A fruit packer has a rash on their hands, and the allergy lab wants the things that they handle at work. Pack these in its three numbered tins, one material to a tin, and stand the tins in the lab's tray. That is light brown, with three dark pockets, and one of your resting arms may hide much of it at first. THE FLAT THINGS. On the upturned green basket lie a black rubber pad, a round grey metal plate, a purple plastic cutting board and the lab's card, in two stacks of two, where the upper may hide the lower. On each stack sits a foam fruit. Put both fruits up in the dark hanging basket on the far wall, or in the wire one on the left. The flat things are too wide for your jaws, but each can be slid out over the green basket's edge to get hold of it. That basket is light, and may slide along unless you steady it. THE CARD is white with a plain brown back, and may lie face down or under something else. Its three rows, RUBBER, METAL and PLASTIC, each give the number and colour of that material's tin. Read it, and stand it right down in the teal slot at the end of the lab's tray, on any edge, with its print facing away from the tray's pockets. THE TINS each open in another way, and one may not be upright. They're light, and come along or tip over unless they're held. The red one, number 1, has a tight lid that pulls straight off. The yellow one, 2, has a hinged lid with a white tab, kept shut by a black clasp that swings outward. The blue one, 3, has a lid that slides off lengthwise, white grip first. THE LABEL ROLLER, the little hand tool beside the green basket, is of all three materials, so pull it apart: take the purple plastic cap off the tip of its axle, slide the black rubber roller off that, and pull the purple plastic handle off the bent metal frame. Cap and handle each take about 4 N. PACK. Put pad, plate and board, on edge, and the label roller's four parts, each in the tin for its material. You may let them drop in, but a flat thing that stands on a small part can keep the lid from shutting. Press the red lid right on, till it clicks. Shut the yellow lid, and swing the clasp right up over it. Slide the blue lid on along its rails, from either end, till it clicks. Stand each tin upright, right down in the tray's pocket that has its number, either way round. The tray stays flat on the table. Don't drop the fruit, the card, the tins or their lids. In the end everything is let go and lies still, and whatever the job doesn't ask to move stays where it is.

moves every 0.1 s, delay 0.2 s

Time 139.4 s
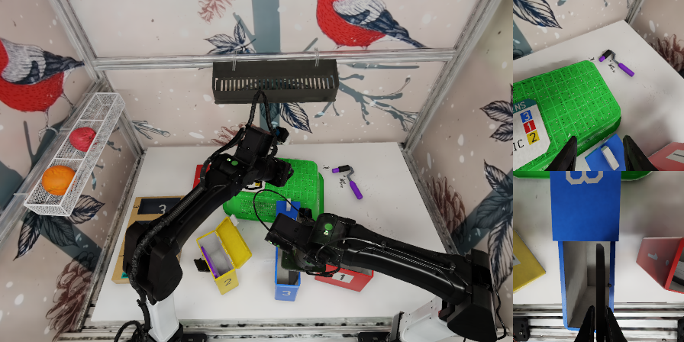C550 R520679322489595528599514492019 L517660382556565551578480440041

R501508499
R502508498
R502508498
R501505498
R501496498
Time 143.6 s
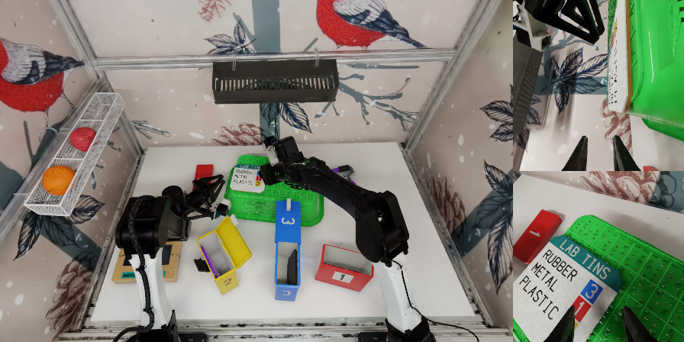C550 R502691406454569556586518547042 L465693401571500570502600498022

R501517510504499501500 L504513500
R503520508 L504514501497502500500
R503519506 L504515501496502499500
R504515506 L503513501497501499500
R504512507 L503507501
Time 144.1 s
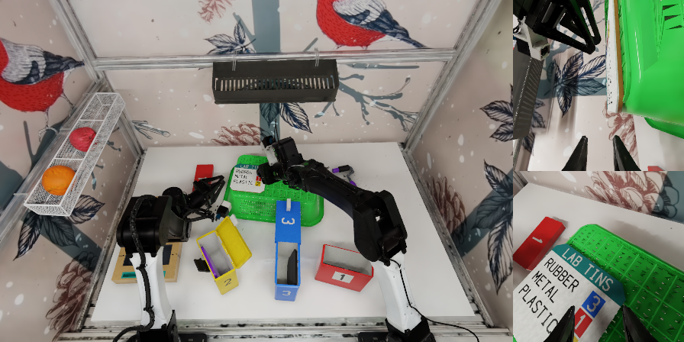C550 R500692408452566558585518549042 L466695400572500569499600501022

R504512506 L503501501
R504513506 L502498501
R504512505
R502508504
R500503502
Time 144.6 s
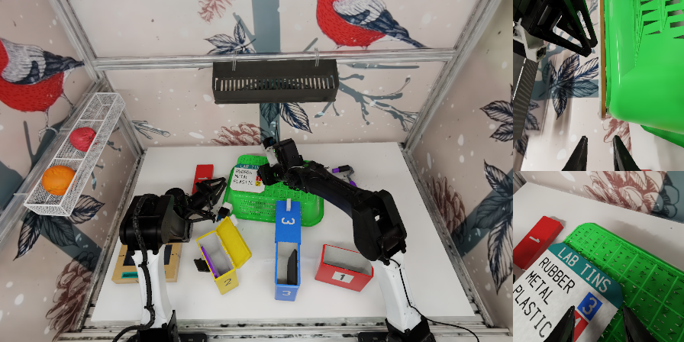C550 R501694409452565559585517550042 L467696401573500569499600501022

R500502499
R500502498
R500502498
R501502498
R501502498
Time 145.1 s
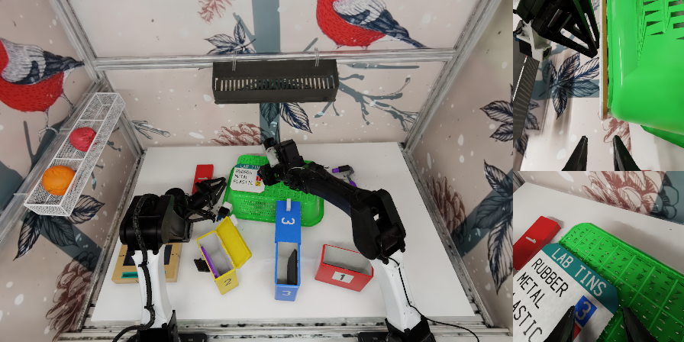C550 R501695410452564560585517550042 L467696401573500569500600500022

R501502498
R501502498
R500502498
R500502498
R496502496498499500500 L503500499499501500500
R492501493498498500500 L507501498499502500500
R488501491498497500500 L510501498499503500500
R486502489498496499500 L511501498499503500500
R483502487498496499500 L507501499
R479502484498495500500 L503501500
R476502482498494500500
